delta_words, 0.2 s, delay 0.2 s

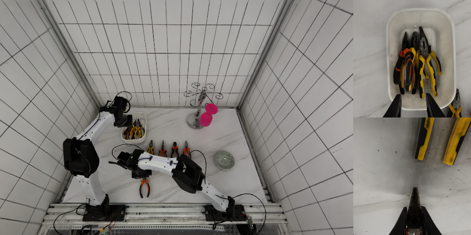R -182 858 299, -2 100 10, 99 0 16, 19. L -309 743 575, -3 91 41, 100 0 8, 31. Camera 899, 0 76 65, 100 0 0

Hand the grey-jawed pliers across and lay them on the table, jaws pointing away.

R right 5 down 23 near 7 tipnear 2 cw 1 tipright 1 close 18 L down 1 near 1 tipnear 1 open 1
